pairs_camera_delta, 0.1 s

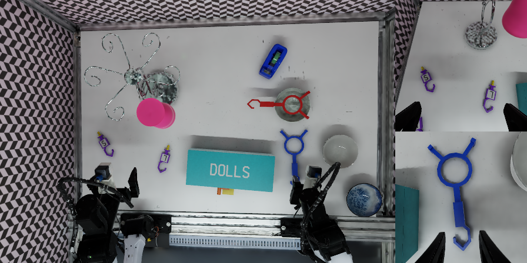R 354 164 971, 7 -54 84, 100 6 -4, 40. L -244 125 884, 6 -72 69, 100 -1 -10, 93. Camera 1071, -10 2 -99

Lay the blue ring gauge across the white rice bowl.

R: position x=-4 y=+5 z=+7 rotation rx=-2.0 ry=+3.1 rz=-5.4 grip=-1 | L: position x=+0 y=+0 z=+0 rotation rx=-0.1 ry=+0.0 rz=+0.1
